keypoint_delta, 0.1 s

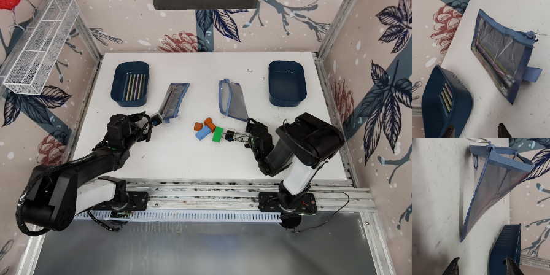R 160 828 505, -11 38 92, 10 -92 39, 39. L -257 774 509, 24 42 88, 45 75 -48, 37. Camera 882, -2 88 47, 100 2 0

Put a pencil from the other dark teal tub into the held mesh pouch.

R486521531491506494490498500 L500500500502502498498495502
